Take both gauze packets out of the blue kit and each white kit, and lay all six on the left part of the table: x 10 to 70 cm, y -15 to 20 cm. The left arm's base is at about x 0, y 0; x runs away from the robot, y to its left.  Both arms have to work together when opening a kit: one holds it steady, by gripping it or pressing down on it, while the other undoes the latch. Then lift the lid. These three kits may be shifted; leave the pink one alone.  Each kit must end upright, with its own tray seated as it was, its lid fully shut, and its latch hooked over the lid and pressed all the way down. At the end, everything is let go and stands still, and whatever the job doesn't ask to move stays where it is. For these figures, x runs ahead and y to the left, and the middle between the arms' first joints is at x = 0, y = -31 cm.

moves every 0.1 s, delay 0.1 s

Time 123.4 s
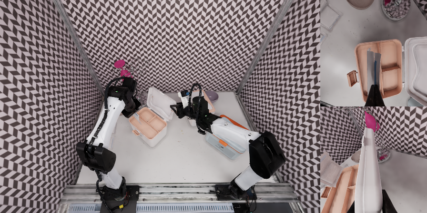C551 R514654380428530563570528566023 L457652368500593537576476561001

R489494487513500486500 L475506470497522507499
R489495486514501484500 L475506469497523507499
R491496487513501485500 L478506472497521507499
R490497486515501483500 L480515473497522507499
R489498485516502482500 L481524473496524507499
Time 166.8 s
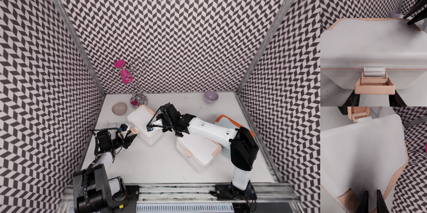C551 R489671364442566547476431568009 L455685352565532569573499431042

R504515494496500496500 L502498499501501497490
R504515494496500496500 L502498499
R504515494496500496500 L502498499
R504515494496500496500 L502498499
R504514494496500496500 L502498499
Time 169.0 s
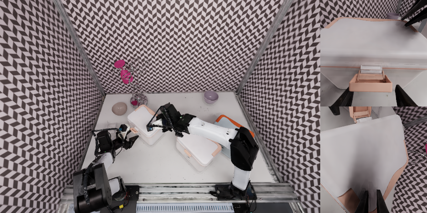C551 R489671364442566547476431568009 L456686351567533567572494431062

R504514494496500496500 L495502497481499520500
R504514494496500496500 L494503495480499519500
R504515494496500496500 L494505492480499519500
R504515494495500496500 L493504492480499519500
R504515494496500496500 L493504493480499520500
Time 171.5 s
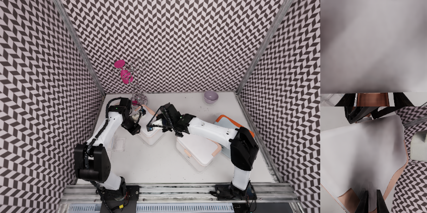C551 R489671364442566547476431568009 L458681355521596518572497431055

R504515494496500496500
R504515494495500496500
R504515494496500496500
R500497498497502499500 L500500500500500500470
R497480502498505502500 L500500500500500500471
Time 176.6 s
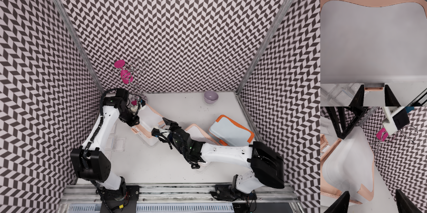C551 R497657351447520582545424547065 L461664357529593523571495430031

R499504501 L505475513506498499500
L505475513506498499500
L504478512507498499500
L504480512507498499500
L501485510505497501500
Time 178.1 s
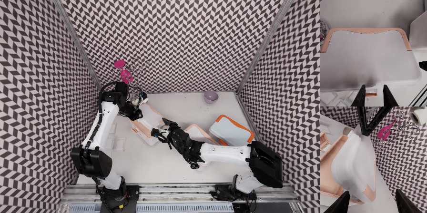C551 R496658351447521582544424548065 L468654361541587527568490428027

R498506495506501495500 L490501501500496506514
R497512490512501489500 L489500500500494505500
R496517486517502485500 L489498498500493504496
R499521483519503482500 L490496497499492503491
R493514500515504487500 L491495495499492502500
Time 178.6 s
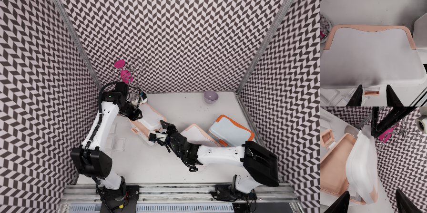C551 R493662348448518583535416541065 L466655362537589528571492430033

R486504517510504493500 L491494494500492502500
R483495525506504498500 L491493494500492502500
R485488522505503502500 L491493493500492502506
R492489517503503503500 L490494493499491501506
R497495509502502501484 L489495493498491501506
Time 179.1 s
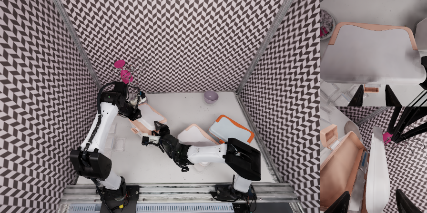C551 R486665352450515585527409532065 L465653361535589530575492434034

R500498505501501500484 L489495492498490502500
R502499503501501500460 L488495492498490502505
R502499502501501500467 L487494492499490502500
R502499502501501501482 L487493492499490502505
R503500502500501500493 L487494492499489502500
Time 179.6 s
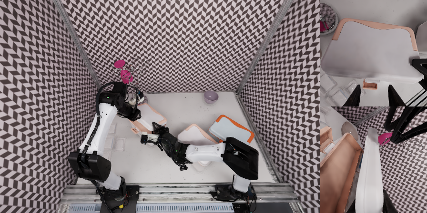C551 R485664353451514586528409531024 L464652360533589531579491440042

R506494506495501506494 L488496492498488502500
R510488509489501512494 L489496493498487502500
R514482513483501517504 L492500494497483502500
R517480513479500520500 L496502495497479501500
R518480512478500521500 L499505497496474501500
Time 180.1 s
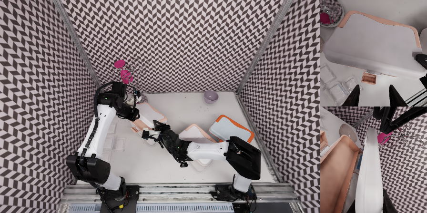C551 R487661356450516585537415537024 L462652359529590533586490451044

R519482512477500522500 L503506500497471501500
R519483512477500522500 L503505503498468502500
R519485512476500522500 L502506504499467502500
R520487512476500522500 L501506505499466502500
R520488512476500522500 L501508506498465502500
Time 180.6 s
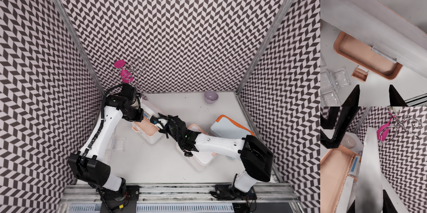C551 R493655364445523580555438555024 L467655358519592535597488478044

R520491512476500522500 L502510507498464502505
R520493511476500522500 L503513508497464502505
R519495511476500523500 L504513509498465502505
R519497510475499523500 L504511509499465502500
R518500509475499523500 L507509510500465503505
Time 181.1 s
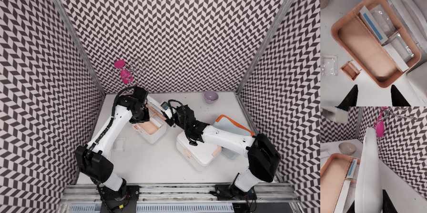C551 R501651372440527575568469566024 L472660359507594533598488514050

R517502509475498522500 L508509509500465503500
R516504507475498522500 L510511509499465503509
R516507507475497522500 L511514507498465504507
R515509508475497522500 L512516507498465504510
R514511509476497522500 L512517505498466505506
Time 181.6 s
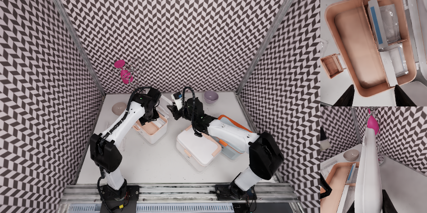C551 R510652379433529569573505569024 L480666363496595529587489549061

R507509504482498516500 L503511503499474505500
R501507499488498510500 L496512501499481506500
R496504495493498505500 L491512499499486507500
R496503495495498504500 L491514499498490508500
R496503494496497503500 L491516499497493509500
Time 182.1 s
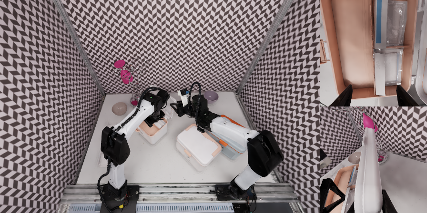C551 R514654383430529565571525565023 L485672365490596525572490568066

R496503494496497503500 L490516498497495509500
R495503494497497502500 L490514497498497509500
R496502495498497502500 L489513497498497509500
R496502495498497501500 L490513498498498509500
R497501495 L490514499498498509500
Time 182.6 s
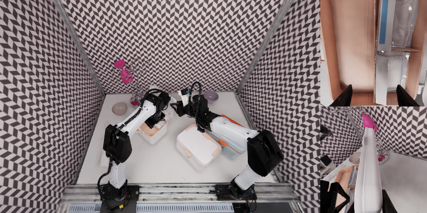C551 R514654383429530564571529565023 L484677365486597522570494571066

R498501496 L490513498498498508500
R499500498 L491510498499498508500
L491507499499498507500
L491505499500499507500
L491505499499499507500
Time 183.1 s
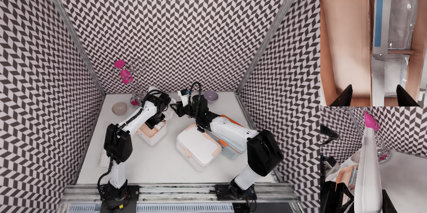C551 R514654382428530562569530566023 L484679365485597520570496571066

L491505499499499507500
L492504498499499507500
L493502498499499505500
L495500497499499503500
L497499498
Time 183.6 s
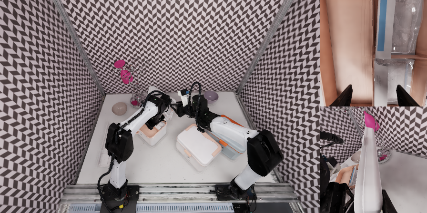C551 R514654382428530562569530566023 L483681365479596520570500572066

hold
hold
hold
hold
hold
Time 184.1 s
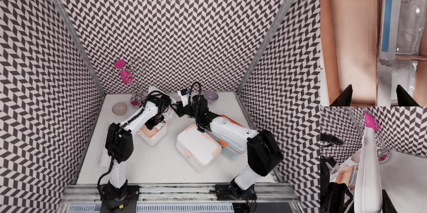C551 R514654382428530562569530566023 L482681365478596519569501572066

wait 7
L504498501501500498493
L506496500501501497493
L508495500500501496495
L511494499500501496500
L510496499500501496500
L507499497
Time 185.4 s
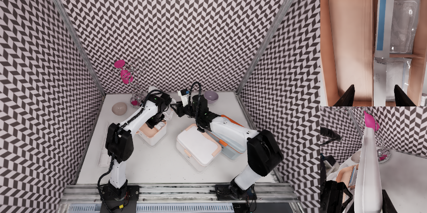C551 R514654382428530562569530566023 L483679366480596521569498572059

L504502496
L503502496
L502502496
L502502497
L502502497
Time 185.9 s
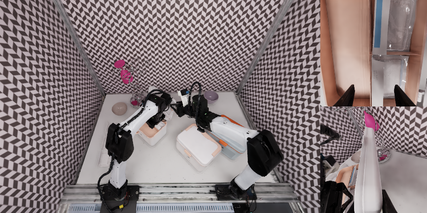C551 R514654382428530562569530566023 L484678365482596521569498572059

L501501497
L501501498
L500501498
hold
hold
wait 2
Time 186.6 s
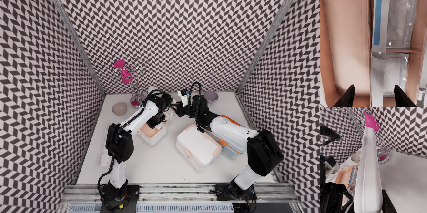C551 R514654382428530562569530566023 L485679365483596520570498572059

hold
hold
L499499500500500500460
L499499500500500500460
L499499500500500500460
L500499500500500500480
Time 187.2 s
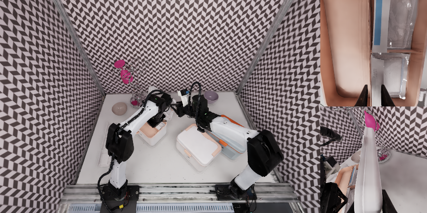C551 R514654382428530562569530566023 L485679365482596520570498572013

L499499500500500500494
hold
hold
hold
L500486500502500498499
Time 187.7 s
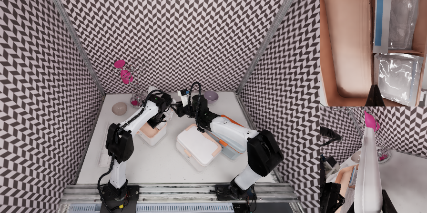C551 R514654382428530562569530566023 L485679364482596519570498572001

L500473501504500497499
L499455499508500492499
L498440499513500488499
L496431496516500485499
L494428495518500483499
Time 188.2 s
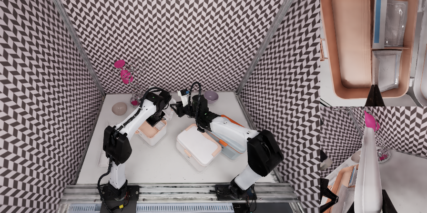C551 R514654382428530562569530566023 L485669363488596525569490571001

L495448499513500488499
L497471502508500493499
L501488505504501497499
L502496505502501498499
L501496505
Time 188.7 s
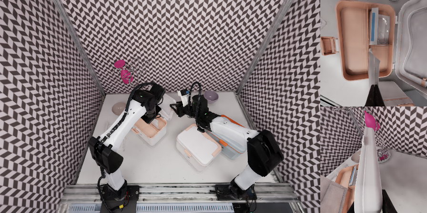C551 R514654382428530562569530566023 L483654361498593536567475570001

L501496506
L501496506
L501496505
L502496505
L502497503
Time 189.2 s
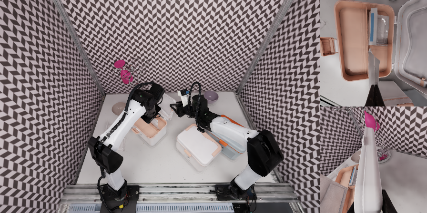C551 R514654382428530562569530566023 L483654362499593536567474569001

L501498502
hold
hold
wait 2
L489499476498506504499
L479498453497511507499
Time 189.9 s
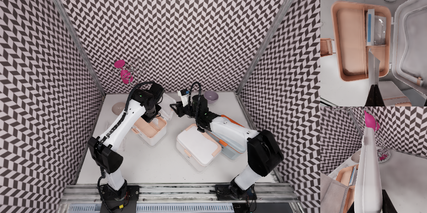C551 R514654382428530562569530566023 L483653362500593537567473569001

L470499433496516510499
L467495425497519511499
L471509433497519512499
L473526444495518514499
L478550460495516514499
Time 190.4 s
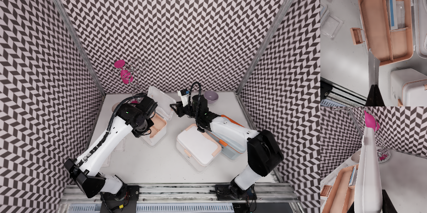C551 R514654382428530562569530566023 L474653339500594535581480555001

L484564473496515513499
L489571482498514511499
L494570489501513508499
L489558493503511505499
L482546494505508503499
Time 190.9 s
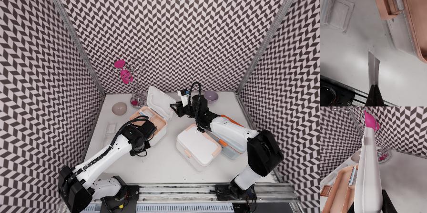C551 R514654382428530562569530566023 L467681324491596525591498541001

L473531495506506501499
L465524493506503501499
L465525493504502502499
L470530491502503502499
L478535493500504502499
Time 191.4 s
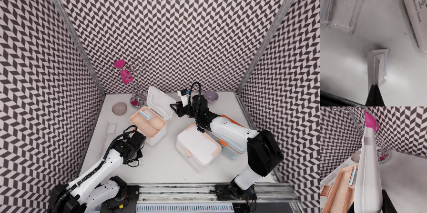C551 R514654382428530562569530566023 L455694320491595530592497538001

L483539494500504502499
L492527498500504501523
L498514501501504500523
L502503504502503499516
L502503501
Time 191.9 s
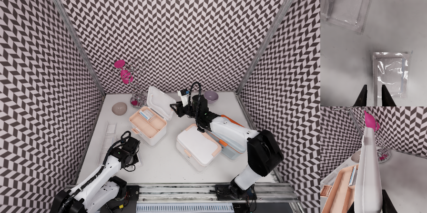C551 R514654382428530562569530566023 L450704318490595529593499536022

L500503498
L499504497
L500480497499500500505
L501456498499499500505
L513436507500497498514
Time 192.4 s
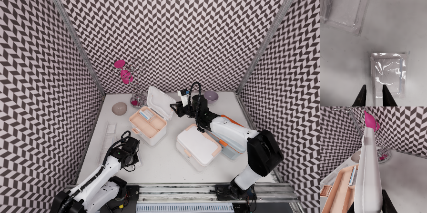C551 R514654382428530562569530566023 L450702319491595530594498535025

L523429513501494497512
L532436514499490496519
L534443515497487497513
L531450522497484497516
L527453528499482497510
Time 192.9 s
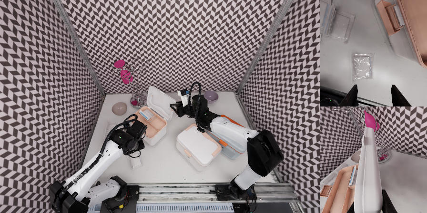C551 R514654382428530562569530566023 L463675329497594534592490538052

L517466540499482498510
L510478549498482499505
L501493561497483500500
L496501569496483499500
L495506574496484499500
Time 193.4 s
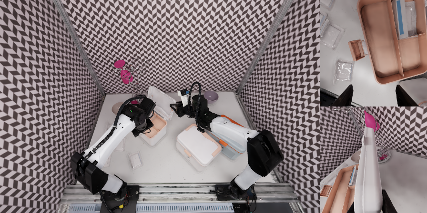C551 R514654382428530562569530566023 L470664351493594532582487556064

L497506575497486498500
L498509566497488499500
L497512554496489500500
L497521528494492503500
L497527508492495504500
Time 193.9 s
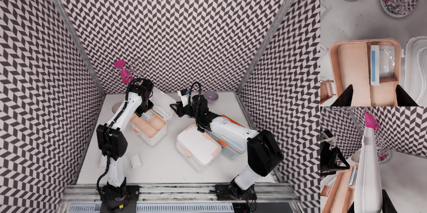C551 R514654382428530562569530566023 L469667381490595530571486569064

L496533494490497506500
L495535493491497507500
L496530495493497507500
L496521497495497506500
L497511500498498504500
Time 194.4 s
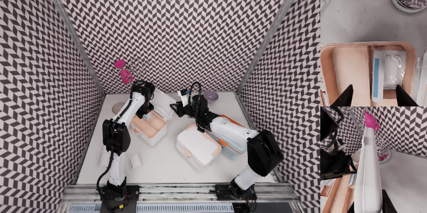C551 R514654382428530562569530566023 L468677381486597521571495571064

L497506500499498504500
L498506499499498504500
L498506499499498504500
L497506499498498503500
L499506499
